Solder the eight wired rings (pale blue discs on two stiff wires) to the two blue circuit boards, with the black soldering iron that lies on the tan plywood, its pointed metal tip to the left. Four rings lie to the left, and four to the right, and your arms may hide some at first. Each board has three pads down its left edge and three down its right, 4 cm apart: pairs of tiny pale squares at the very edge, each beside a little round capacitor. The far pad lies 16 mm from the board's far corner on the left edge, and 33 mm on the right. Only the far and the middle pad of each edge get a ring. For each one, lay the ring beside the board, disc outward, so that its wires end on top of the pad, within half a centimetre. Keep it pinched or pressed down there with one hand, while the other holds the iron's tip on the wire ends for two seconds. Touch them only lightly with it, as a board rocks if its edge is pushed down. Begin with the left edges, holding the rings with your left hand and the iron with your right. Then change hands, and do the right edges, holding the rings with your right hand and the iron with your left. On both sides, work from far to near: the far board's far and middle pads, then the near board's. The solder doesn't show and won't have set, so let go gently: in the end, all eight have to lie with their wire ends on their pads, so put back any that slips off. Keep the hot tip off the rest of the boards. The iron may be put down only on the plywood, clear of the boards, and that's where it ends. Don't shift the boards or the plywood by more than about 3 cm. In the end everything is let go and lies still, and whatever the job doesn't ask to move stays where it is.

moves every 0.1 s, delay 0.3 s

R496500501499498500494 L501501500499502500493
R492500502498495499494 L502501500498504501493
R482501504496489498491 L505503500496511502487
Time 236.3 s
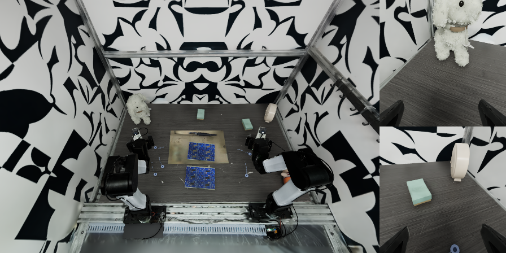C553 R605704385534535587594489468092 L429703380465531588593498537091

R473499507495484498494 L506503499494516504491
R463497510494479498491 L509503499493521505487
R455493513495475498493 L514501499492525506492
R451490515495473497490 L518502499491528506488
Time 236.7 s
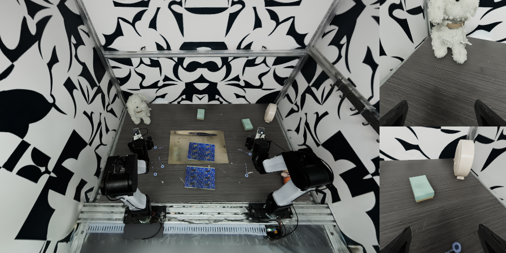C553 R603706384530538587595487473083 L429705380469534589594499533079

R450491514494472497494 L519502500491530506492
R450492513493471497491 L519500502491530507487
R450493511493471497494 L519499501492531507491
R450494510493471497491 L520500500492531506487
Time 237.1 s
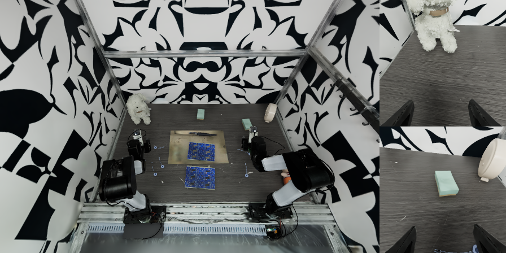C553 R591708386511545588598483496071 L431708378487542590599505513064

R449495509492470497494 L519501498491531506492
R449498508491470497490 L520502497491531506487
R449502507490470496493 L520504496490531506491
R449506504489470496494 L520508494489531505491
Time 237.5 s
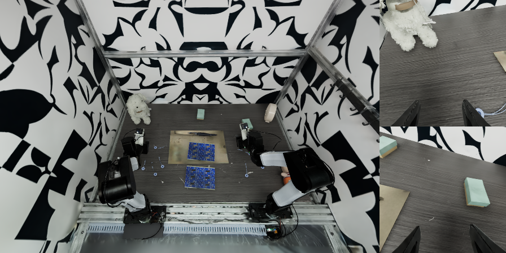C553 R578707389490552585595481523061 L435709378508551586598510485048

R450507503489470496500 L519512492488530504500
R451506502489470496500 L518513489487530504500
R451505502489470496500 L518513488487530504500
R451505500489470496500 L518512488487530504500
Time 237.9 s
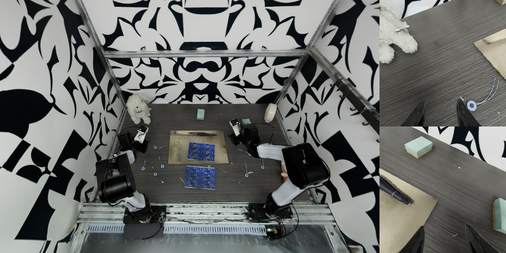C553 R565706392469559575585481550052 L438708379527558577590514458036

R452506499489470496500 L518511487487530503500
R453507497488470496500 L519511485487530503500
R454507496487470496500 L520511483487530502500
R454507494487470496500 L520512482486530502500
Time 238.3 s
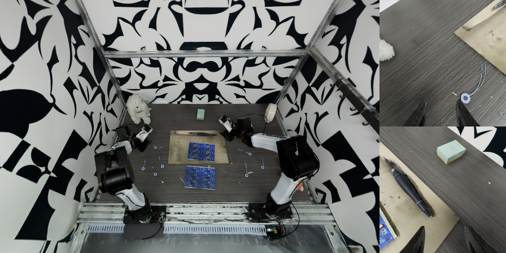C553 R550706395452567556565484575051 L441711380542570558572513432035

R455508492487470496500 L522512482486530502500
R457511490487471496500 L520512482487527501500
R462513488487473497500 L517512482488522500500
R472513486488478497500 L511510482490516500500
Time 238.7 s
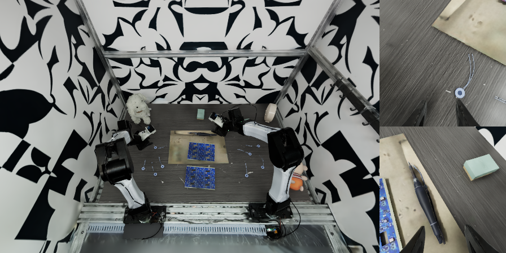C553 R538706399443572539545488589051 L443714379550577541554509416035

R479513484488481498500 L508509484492511500500
R483512485490484498500 L506508487493508500500
R484510487491487499500 L505507490494506499500
R488511486492490499500 L504508493495504499500
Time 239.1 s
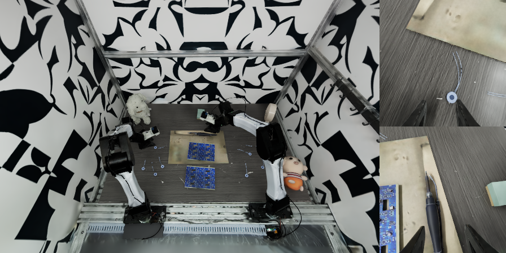C553 R528709400439577520523493597051 L447716378555580525536504407035

R491511486493493500500 L503508493496503499500
R494509488494495501500 L503506493496502499500
R495508491496496501500 L503506494497501499500
R495509493497497501500 L503507494496501499500
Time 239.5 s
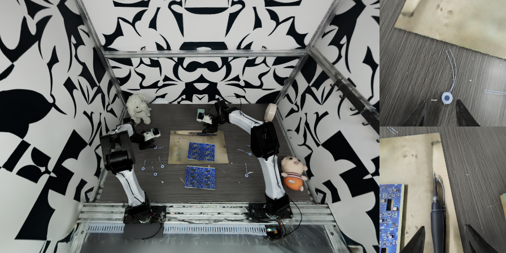C553 R524712399439579509512498599051 L447718377555581520531502405035

R495508493497497502500 L504507494496501498500
R495509493497498502500 L504508493496501498500
R495511493496498502500 L504507494496501498500
R495511493496498501500 L504506494497501498500
